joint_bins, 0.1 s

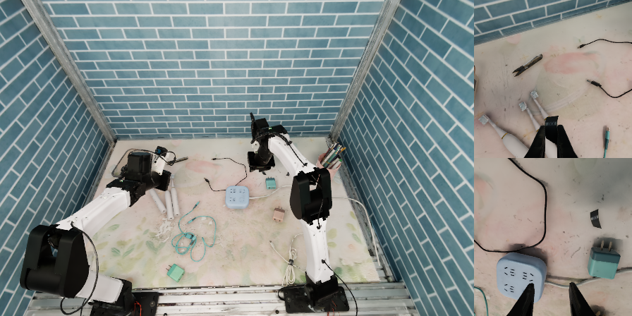R joints 17 128 119 -69 -7 13, 453 -140 110, 15 19 -97, 10 -98 -18, 35. L joints -11 86 56 -12 6 7, 409 207 152, 71 -24 -66, -35 -94 -3, 13. Camera -133 -47 881, 65 -2 -76, -3 -100 0

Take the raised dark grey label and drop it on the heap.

125 142 146 125 129 118 99 138 140 140 128 126 126 0
